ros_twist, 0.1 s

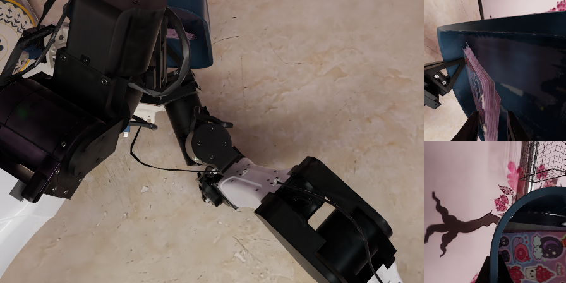R 503 59 152, 91 30 30, -34 9 94, 3. L 443 57 306, 78 -15 -61, 60 -11 79, 30. Camera 158 -3 761, 29 -1 -96, -6 -100 0

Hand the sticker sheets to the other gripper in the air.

right_twist: {linear: {x: 0.000, y: 0.000, z: 0.000}, angular: {x: 0.00, y: 0.00, z: 0.00}}
right_gripper: {position: 0.000}
left_twist: {linear: {x: -0.020, y: 0.000, z: -0.019}, angular: {x: 0.01, y: 0.07, z: 0.04}}
left_gripper: {position: 0.017}
